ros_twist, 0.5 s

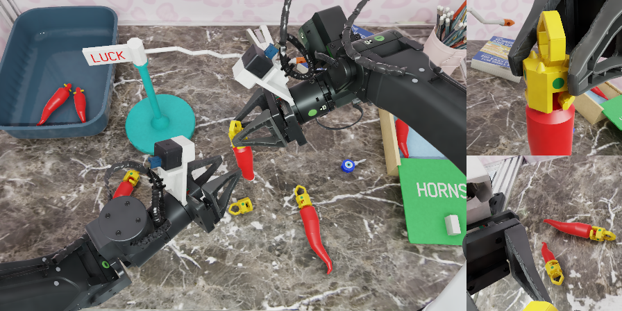R 289 -3 227, -27 88 -39, 94 14 -32, 26. L 247 19 183, 71 -71 -5, -64 -67 36, 44. Camera -2 3 716, 46 1 -89, 1 -100 0

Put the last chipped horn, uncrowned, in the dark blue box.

right_twist: {linear: {x: -0.001, y: -0.001, z: 0.000}, angular: {x: 0.00, y: 0.00, z: 0.00}}
right_gripper: {position: 0.000}
left_twist: {linear: {x: 0.019, y: -0.027, z: 0.000}, angular: {x: 0.00, y: 0.00, z: 0.01}}
left_gripper: {position: 0.045}
